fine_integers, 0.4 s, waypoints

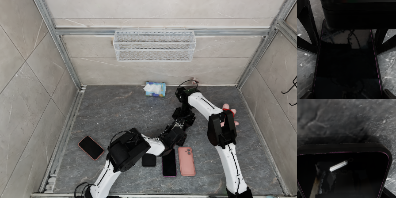R 432 -129 14, -8 3 -100, -51 -86 1, 75. L 373 -96 13, 71 -40 -57, -49 -87 0, 75. Camera -108 68 899, 63 1 -77, 1 -100 0
43185,-12939,1395,-30138,8347,1382,7455,37272,-9616,1292,25133,-6620,13099,7483

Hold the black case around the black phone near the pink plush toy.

43368,-12454,5471,-29729,8244,1144,5678,36556,-8740,-1292,25803,-8726,14165,7230
